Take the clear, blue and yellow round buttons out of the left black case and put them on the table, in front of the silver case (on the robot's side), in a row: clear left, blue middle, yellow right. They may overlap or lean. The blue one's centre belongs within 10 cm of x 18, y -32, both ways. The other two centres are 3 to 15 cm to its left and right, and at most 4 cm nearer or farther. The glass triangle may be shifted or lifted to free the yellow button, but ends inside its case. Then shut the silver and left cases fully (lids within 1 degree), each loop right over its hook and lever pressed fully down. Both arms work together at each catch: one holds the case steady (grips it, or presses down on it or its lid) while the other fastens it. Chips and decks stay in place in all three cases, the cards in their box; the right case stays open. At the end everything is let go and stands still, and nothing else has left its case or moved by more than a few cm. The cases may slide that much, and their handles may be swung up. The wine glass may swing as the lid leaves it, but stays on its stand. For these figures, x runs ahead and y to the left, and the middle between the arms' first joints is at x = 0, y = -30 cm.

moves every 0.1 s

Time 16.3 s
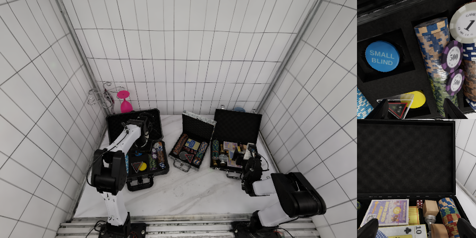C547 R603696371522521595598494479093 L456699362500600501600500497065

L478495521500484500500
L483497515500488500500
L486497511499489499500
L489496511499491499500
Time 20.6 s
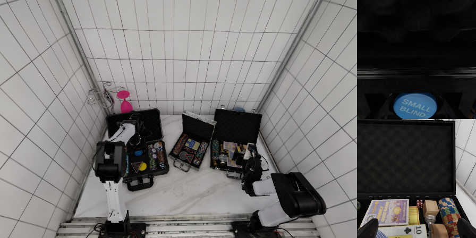C547 R603696371522521595598494479093 L445712372500600501598500522065

L500502498499500500474
L500502498499500500474
L500502498499500500486
L500502499499500500493
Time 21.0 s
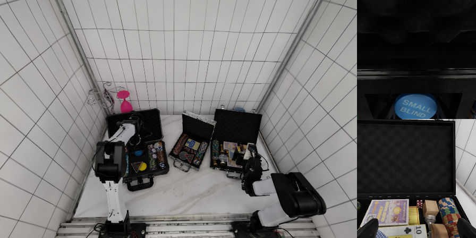C547 R603696371522521595598494479093 L445712372500600501598500522047

L500502499499500500493
L500502499499500500493
L500502499
L500502499
L500502499
L500502499
L500502499
L500502499
L500502499
L500502499
L500489499
L500477499
L508468494
L516461490
L527466480
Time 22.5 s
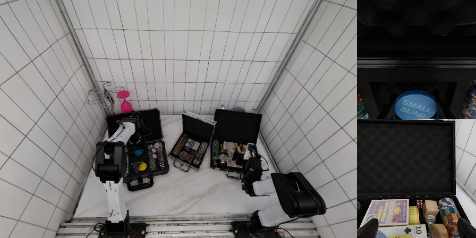C547 R603696371522521595598494479093 L447709371499600498597501523047

L536465475
L540466470
L528472477
L526478478502505499490
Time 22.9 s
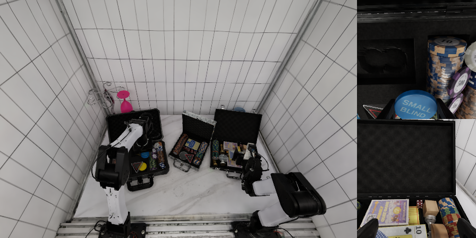C547 R603696371522521595598494479093 L458703364499600498598501520047

L528482477502512499490
L532483474502519499490
L536482476504525499490
L542484477503528496490
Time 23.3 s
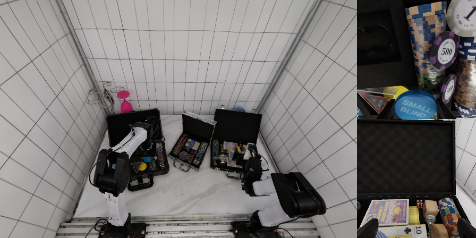C547 R603696371522521595598494479093 L464701356495600499600505506047

L547489476502530495490
L549495474500532494490
L544496474500531495490
L538491478502529496490
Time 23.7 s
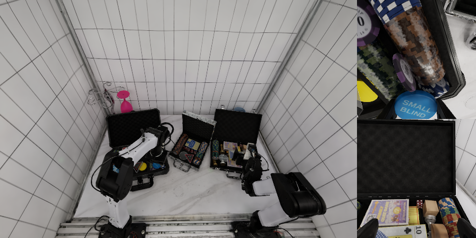C547 R603696371522521595598494479093 L478703348497600496597502476047

L536486481504529496490
L536484480505529496490
L535485479504529496490
L534485479504529496490
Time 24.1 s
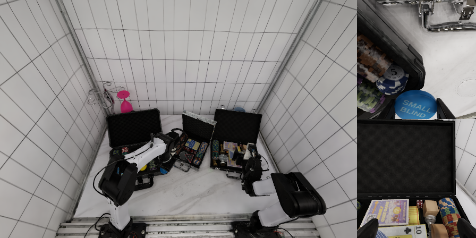C547 R603696371522521595598494479093 L489703341497600497586501449047

L534486479503529496490
L535488479503529496490
L535489478503529496490
L536494478503523496490
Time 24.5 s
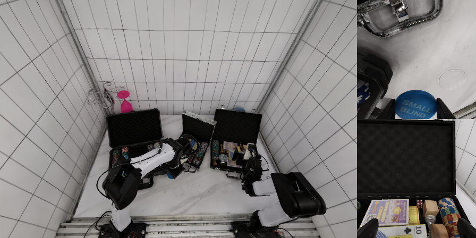C547 R603696371522521595598494479093 L498703335497600498571501430047

L537500477502517497490
L534503479502511497490
L533510480501507498490
L532515480
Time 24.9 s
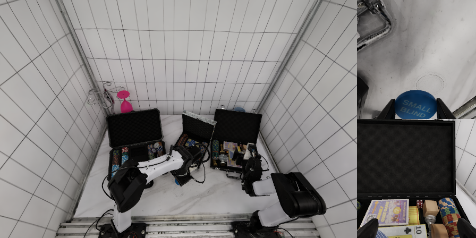C547 R603696371522521595598494479093 L509706327499600500558501419047

L534518479
L527512484
L525511488501498498490
L521510491501497497490
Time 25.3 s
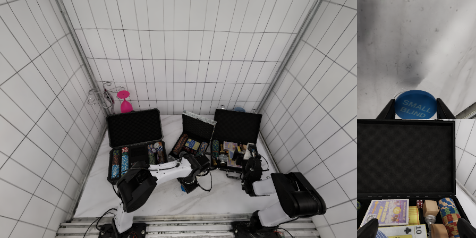C547 R603696371522521595598494479093 L517713321498600500558501418047

L520511491501498498490
L518509491
L514508493
L510507497
